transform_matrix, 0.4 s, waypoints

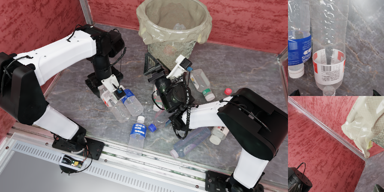R 314 77 239, 79 55 28, 51 -33 -79, 83. L 211 238 128, -8 1 -100, -80 59 8, 78. Camera -120 2 701, 51 13 -85, 25 -97 0
right matrix: 0.349 0.511 0.785 0.314 -0.767 -0.327 0.553 0.077 0.539 -0.795 0.278 0.239; gripper: 0.083
left matrix: -0.589 -0.804 -0.085 0.211 -0.807 0.590 0.015 0.238 0.038 0.077 -0.996 0.128; gripper: 0.078

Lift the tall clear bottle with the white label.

right matrix: 0.349 0.511 0.785 0.314 -0.766 -0.328 0.554 0.077 0.540 -0.795 0.277 0.239; gripper: 0.084
left matrix: -0.610 -0.787 -0.095 0.228 -0.790 0.613 0.001 0.252 0.058 0.076 -0.995 0.054; gripper: 0.077
